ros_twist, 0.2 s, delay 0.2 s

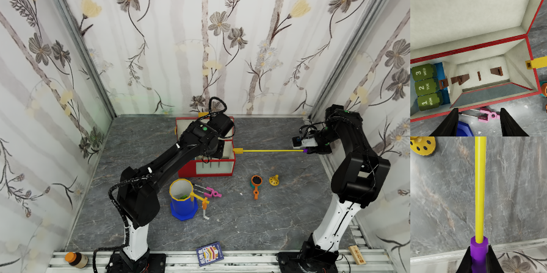R 413 -402 137, 16 11 -98, 99 1 16, 15. L 366 40 202, 43 -7 -90, -19 -98 -1, 51. Camera -123 75 891, 63 -2 -77, -1 -100 1

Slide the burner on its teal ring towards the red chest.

right_twist: {linear: {x: 0.000, y: 0.000, z: 0.000}, angular: {x: 0.00, y: 0.00, z: 0.00}}
right_gripper: {position: 0.001}
left_twist: {linear: {x: -0.054, y: -0.135, z: 0.011}, angular: {x: 0.00, y: -0.15, z: -0.23}}
left_gripper: {position: 0.054}
